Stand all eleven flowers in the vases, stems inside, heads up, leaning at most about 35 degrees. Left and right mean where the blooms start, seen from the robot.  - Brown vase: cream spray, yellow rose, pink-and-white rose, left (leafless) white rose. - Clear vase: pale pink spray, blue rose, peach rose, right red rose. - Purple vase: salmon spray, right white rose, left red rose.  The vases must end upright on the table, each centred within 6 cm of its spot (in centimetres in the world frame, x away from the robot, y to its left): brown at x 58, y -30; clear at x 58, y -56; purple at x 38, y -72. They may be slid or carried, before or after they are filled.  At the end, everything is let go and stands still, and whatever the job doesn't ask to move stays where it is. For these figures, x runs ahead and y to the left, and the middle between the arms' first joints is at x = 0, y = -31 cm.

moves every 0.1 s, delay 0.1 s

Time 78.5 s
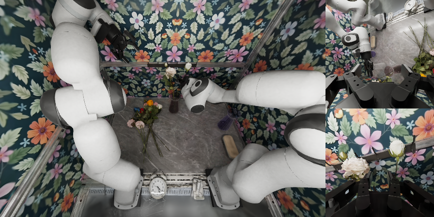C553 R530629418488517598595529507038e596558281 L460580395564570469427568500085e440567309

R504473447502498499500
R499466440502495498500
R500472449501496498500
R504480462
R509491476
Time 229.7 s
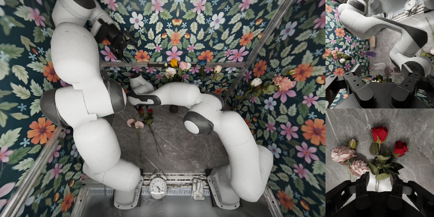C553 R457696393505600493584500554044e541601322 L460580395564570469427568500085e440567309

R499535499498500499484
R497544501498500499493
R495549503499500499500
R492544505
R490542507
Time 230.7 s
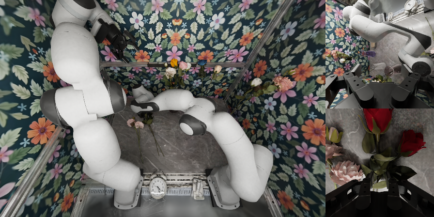C553 R461718389511599487584498554026e538610324 L460580395564570469427568500085e440567309

R488519510502500503500
R488519509502500503500
R489519509502500503500
R489518509502500503500
R489518509502500503500
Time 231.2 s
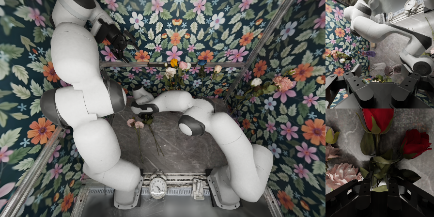C553 R461721389511599487584498554026e538612325 L460580395564570469427568500085e440567309

R489516509502500503500
R489514509502500503500
R489511509502500503500
R489510509502500502500
R489509509502500502500
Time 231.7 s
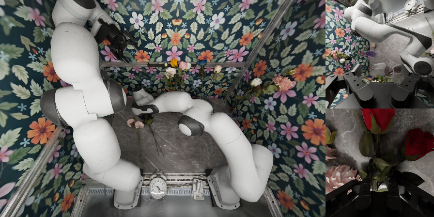C553 R461724389511599487584498554026e537614325 L460580395564570469427568500085e440567309

R489509509502500502500
R490508508502500502500
R492506507
R495503505
R498503502
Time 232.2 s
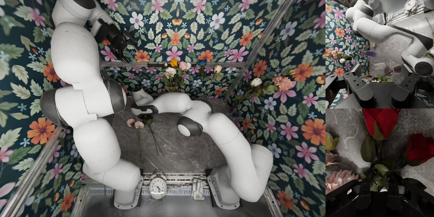C553 R458725391509599488584499554026e537616326 L460580395564570469427568500085e440567309

hold
R501498500
R501497500
R502497500
R502497500
R502498499
R502498499
R502498499
R502498499
R502498499
R502498499
R502498499
R502498499
R502498499
R502498499
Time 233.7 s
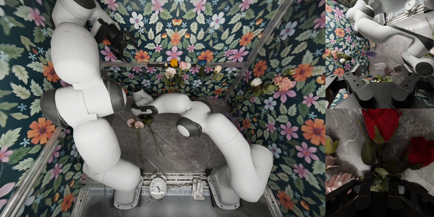C553 R457726392508599489584499554026e536618326 L460580395564570469427568500085e440567309

R502499499
R502500498
R502500498
R502500499
hold
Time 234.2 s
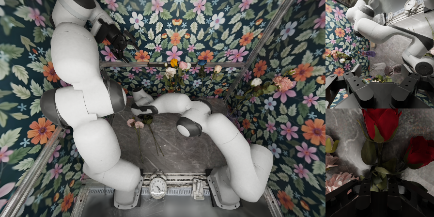C553 R458726391508599489584499554026e536617326 L460580395564570469427568500085e440567309

hold
hold
hold
R500500500500500500474
R500501500500500500474
R500501500500500500477
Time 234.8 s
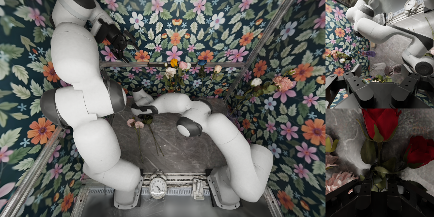C553 R458726391509599489584499554018e537617326 L460580395564570469427568500085e440567309

R500501500500500500486
R500501500500500500494
R500501500500500500495
R500500500500500500495
hold
R500488500503500502495
R499476501506500503495
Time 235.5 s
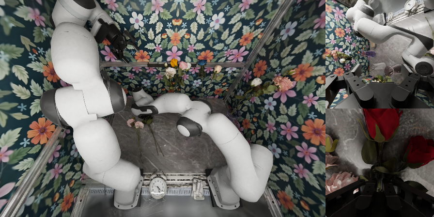C553 R458726391509599489584499554005e537616326 L460580395564570469427568500085e440567309

R501465501508500504495
R503457500510501504495
R516453496511503502495
R528452494512505500495
R545450490513508499495
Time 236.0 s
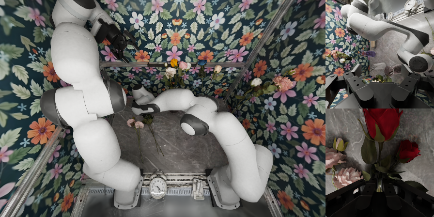C553 R459714393505600499584496554005e540604322 L460580395564570469427568500085e440567309

R556449488514509498495
R564447486515511497495
R567446483515511497495
R566445482515511498495
R564446481514511499495
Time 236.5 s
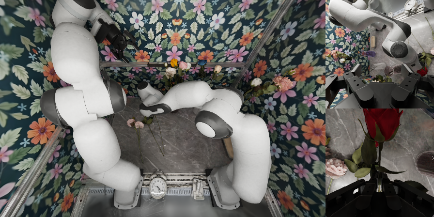C553 R478696392512598516588482544005e550582310 L460580395564570469427568500085e440567309

R562446482514511499495
R561447483514511499495
R559447485515511499495
R559446485515510500495
R559446485514511499495
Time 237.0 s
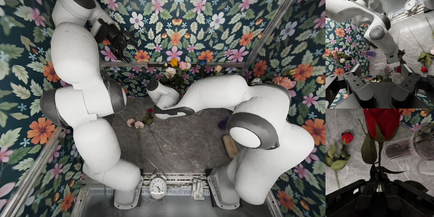C553 R502677388520593532591471528005e567566295 L460580395564570469427568500085e440567309

R560444485514511498495
R561443485514511498495
R560442486514511498495
R561443487514512498495
R561442489515512498495
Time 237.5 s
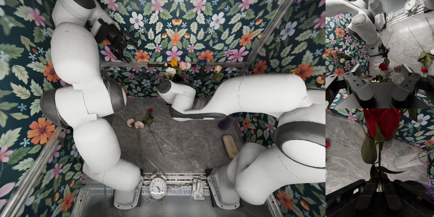C553 R524658384529585544592463511005e588559282 L460580395564570469427568500085e440567309

R562443491516512498495
R562443493516512498495
R562443494517512498495
R562443495517512498495
R563443496518512497495
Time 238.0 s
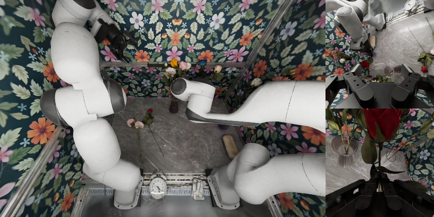C553 R547639381540574554590458492005e606559269 L460580395564570469427568500085e440567309

R563443496518512497495
R563443496518513497495
R562443496518513497495
R544458496513509498495
R525473497508506499495
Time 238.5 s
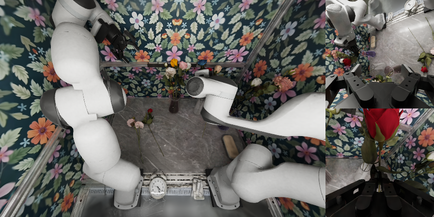C553 R570621381551560562586457471005e618563256 L460580395564570469427568500085e440567309

R510485497505504500495
R502490499503503499495
R500491500503503499495
R501491501503503499495
R501491502502502500495
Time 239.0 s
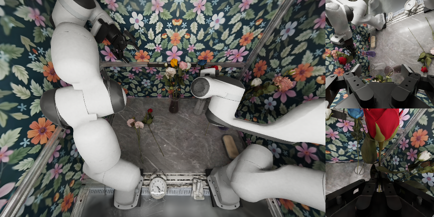C553 R574618379553557563585458467005e621565252 L460580395564570469427568500085e440567309

R501493503
R500494503
R499496503
R499498502
hold
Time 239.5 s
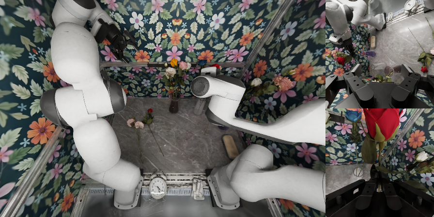C553 R574616380554556563584459465005e620565251 L460580395564570469427568500085e440567309

R499501501
R499502501
R499502501
hold
hold
hold
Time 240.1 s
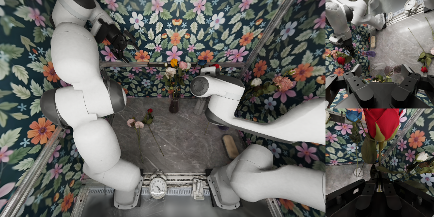C553 R574616380554556563584458465005e620565251 L460580395564570469427568500085e440567309

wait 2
R518486498504502499495
R537472497508504499495
R553459496512505498495
R562452494514505499495
R565451491515504499495
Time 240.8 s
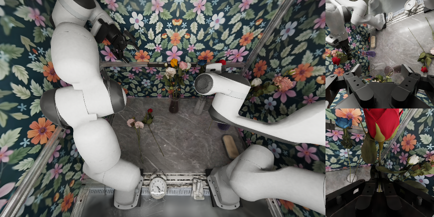C553 R583608381558550564581459458005e621567248 L460580395564570469427568500085e440567309

R566455488515503498495
R565459487514503498495
R563461488514503498495
R560463490514502498495
R558464492513501498495
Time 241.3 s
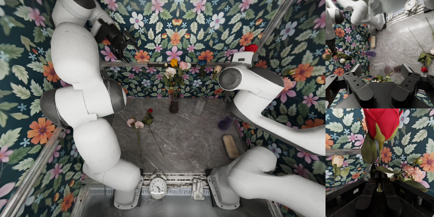C553 R608588379567536566575466443005e626575235 L460580395564570469427568500085e440567309

R551475498511500498495
R544486502509499499495
R533505509506497499495
R524520515504496500495
R513536514502496500495
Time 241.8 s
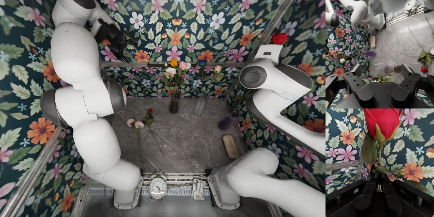C553 R627578379571526566570471435005e628580228 L460580395564570469427568500085e440567309

R506546512502496501495
R499553508501496501495
R496557505501496501495
R495545503501496501495
R494545501502496501495
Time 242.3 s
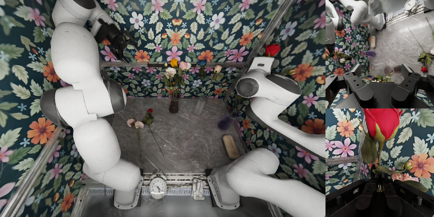C553 R631592382571525566570471435005e628580228 L460580395564570469427568500085e440567309

R494546501502496502495
R495542501502497502495
R495547501501497503495
R495550501501496503495
R495549502500496503495
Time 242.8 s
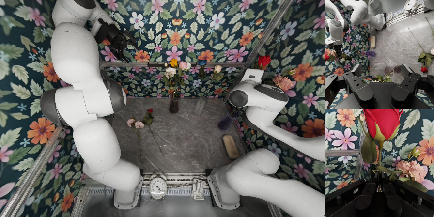C553 R631606382571525566570471435005e627579229 L460580395564570469427568500085e440567309

R497552503500496504495
R499554504499496506495
R500549504499497506495
R503551505498497508495
R505551507498497509495
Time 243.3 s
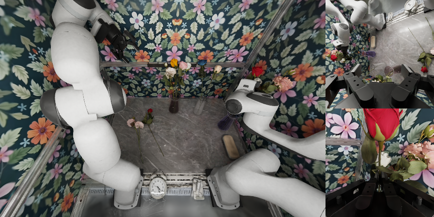C553 R633622383570528566571472436005e626576232 L460580395564570469427568500085e440567309

R503543507498496508495
R503541506498497508495e493489514
R503538506498497508495e493489514
R500529505499497506517
R499521504499497505517
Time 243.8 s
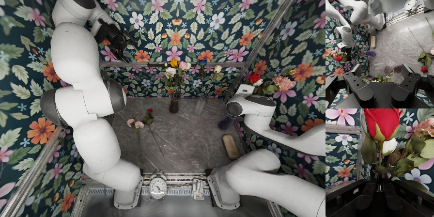C553 R637635384568535565573475436006e625573237 L460580395564570469427568500085e440567309

R496512504500497504515
R494508504500496504507
R494506504501496503500
R494507503501496503500
R486501491501497503500
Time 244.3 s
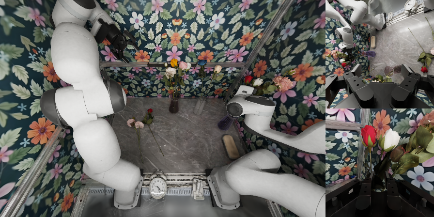C553 R637638385567536565574476437022e624572238 L460580395564570469427568500085e440567309

R477494480
R474490474e497518466
R467485467500499501524e499525458
R465483464499498499524
R468484465499498499521
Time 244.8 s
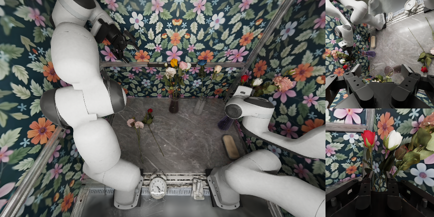C553 R629635382563538568577480440029e623574234 L460580395564570469427568500085e440567309

R466484468499497498512
R464485470499496498500
R462487473498495498500
R458487476498494498500
R458488477498494498500
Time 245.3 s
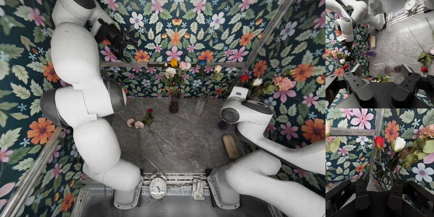C553 R614629376558537572581480445046e624580225 L460580395564570469427568500085e440567309

R460489479498494498500
R472493481498496498500
R477495482498497498500
R481496483498498498500
R483496484498498498500
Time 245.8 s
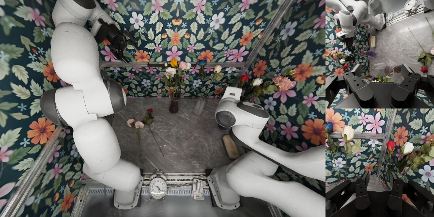C553 R601625374552537577585480452046e627583224 L460580395564570469427568500085e440567309

R485497485498498498500
R488497486498499498500
R491497486497499498500
R492497487497500498500
R493497487498500498500
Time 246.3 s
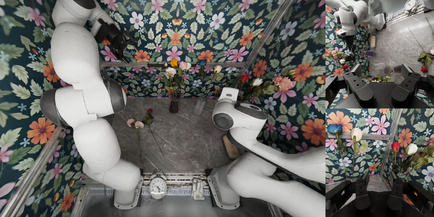C553 R594624372549537579587480455046e629583224 L460580395564570469427568500085e440567309

R493496488
R493496489498500498500
R496497489
R499498490498501498500
R501498490498501498500
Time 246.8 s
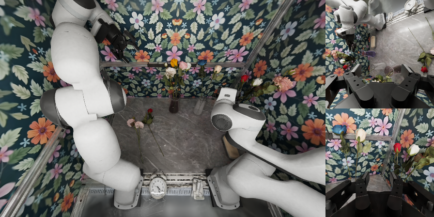C553 R591623371548537580588480456046e630584225 L460580395564570469427568500085e440567309

R502499490498501498500
R502499491498501498500
R502499491498501498500
R502499491
R501499493
R501501496
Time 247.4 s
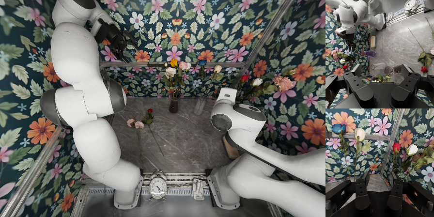C553 R592622370549537579587478456046e631585224 L460580395564570469427568500085e440567309

R501502497
R501503499
R501503499
hold
hold
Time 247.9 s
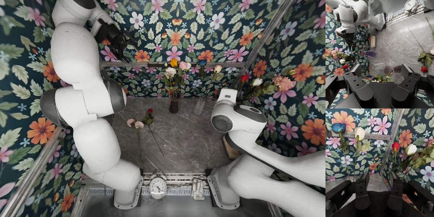C553 R592622369549537579587478456046e632586224 L460580395564570469427568500085e440567309

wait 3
R499499502499501500500e497496502
R497498504498501501500e495491506
R493497508495501501500e491483512
R488494513492502501500e485474521
R481493520489502501500e478463531
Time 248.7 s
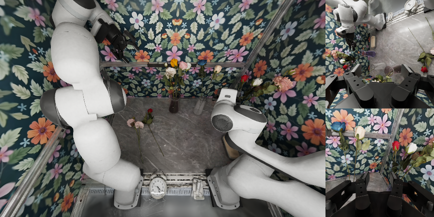C553 R591623368549539578587478456046e631585225 L460580395564570469427568500085e440567309

R473493526486502502500e470452543
R464496533483502502500e462445554
R454500538480502502500e454442565
R443505543478501502500e446441576
R433512547476501503500e438444585
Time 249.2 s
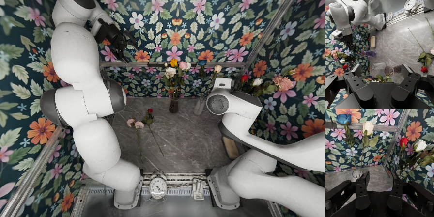C553 R582621374547555570588476460046e624574235 L460580395564570469427568500085e440567309

R423520549475500503500e431450592
R415528550473500504500e424459598
R407537550472499504500e419470602
R400546549472498505500e415482604
R394556546472498506500e412495605
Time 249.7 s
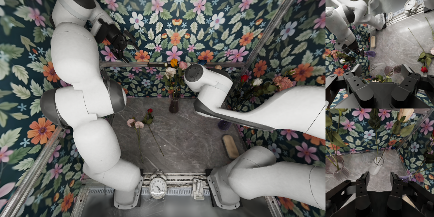C553 R554628385538577550592473472046e604560261 L460580395564570469427568500085e440567309

R391565542472497507500e411509603
R390572536472496507500e412522600
R391578531472496508500e415534595
R395582525473496509500e419544589
R399584520474496509500e424553581
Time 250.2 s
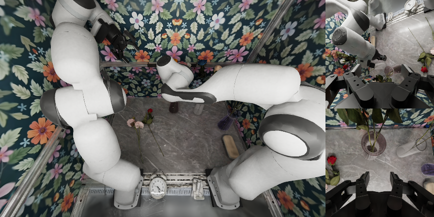C553 R515651391524595522597479487046e579562290 L460580395564570469427568500085e440567309

R406584515476496509500e430560573
R414581511478497509500e437564565
R422577508480497509500e444565556
R432571506482498509500e452564548
R443564506485499508500e460560540
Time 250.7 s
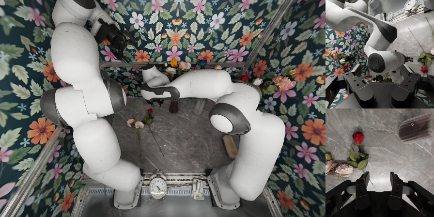C553 R482678389509599493600491498046e558578312 L460580395564570469427568500085e440567309

R455555506488499507500e467554533
R466545507491499505500e475546526
R478534509494500503500e482536520
R488523511496501501500e488527515
R495516513
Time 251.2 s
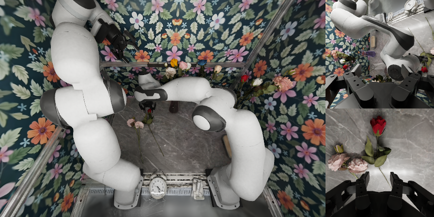C553 R467693386500598480600500501046e549591320 L460580395564570469427568500085e440567309

R499513513
R501512512
R502513512
R503515511
R503514511
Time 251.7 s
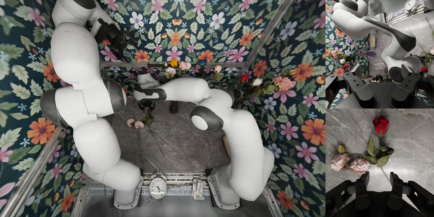C553 R465693387500598479600501500046e548593321 L460580395564570469427568500085e440567309

R503511509
R502506506
R501500503
R500496500
R500495498
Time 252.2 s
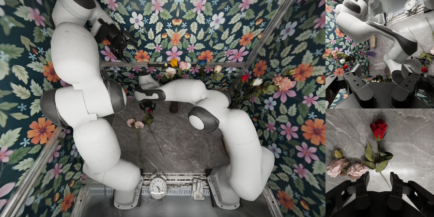C553 R466697390500598478600500499046e547596323 L460580395564570469427568500085e440567309

R500497498
R501498497
R501499497
R501499497
R501499497
R502499498
R502499498
R503499498
R503499498
R503499499
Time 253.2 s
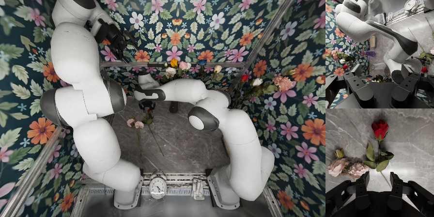C553 R466696390500598478600500500046e547596323 L460580395564570469427568500085e440567309

R502500499
hold
hold
hold
hold
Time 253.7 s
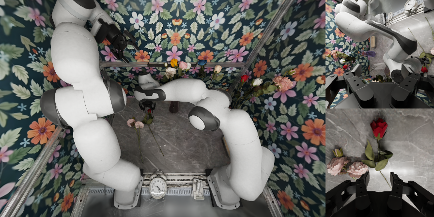C553 R466696389500598478600499500046e547596323 L460580395564570469427568500085e440567309

hold
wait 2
R498515498501499500480
R498529494501499500480
R497530494501499500484
R496539493501498500493
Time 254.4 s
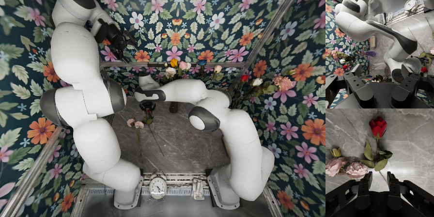C553 R467699388501598478600499500029e547596323 L460580395564570469427568500085e440567309

R494545493
R494538496
R494540496
R493537497
R493532499
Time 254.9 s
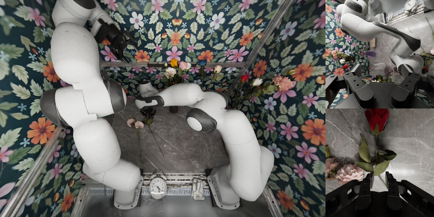C553 R467712384502597478600498501026e545599323 L460580395564570469427568500085e440567309

R493530499501498501500
R493527500
R493524501
R493522501
R493519501
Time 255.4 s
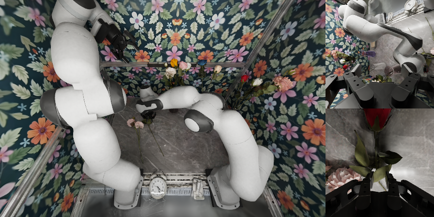C553 R467720383502597478600498501026e543602324 L460580395564570469427568500085e440567309

R493518501
R493515502
R493515502
R493516502
R493516502
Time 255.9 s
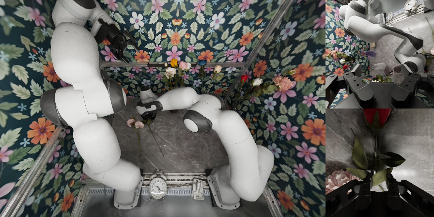C553 R467723382503597478600498501026e542603324 L460580395564570469427568500085e440567309

R493514502
R493512502
R493510502
R493508503
R493507502
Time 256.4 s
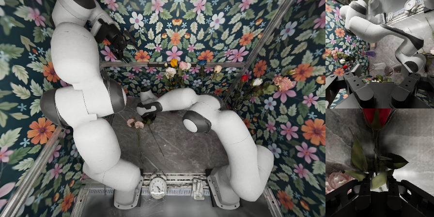C553 R467725382502598478600498502026e542605325 L460580395564570469427568500085e440567309

R494505502
R495503502
R496502502
R497502502
R498502502
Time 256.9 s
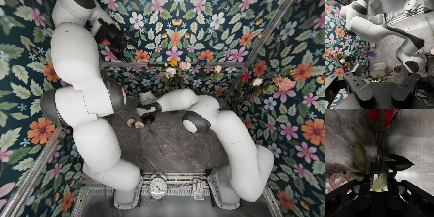C553 R466726382501598479600499502026e541605325 L460580395564570469427568500085e440567309

R500502502
R501502502
R501502502
R501502502
R501502502
R502502501500500500474
R502503501500500500474
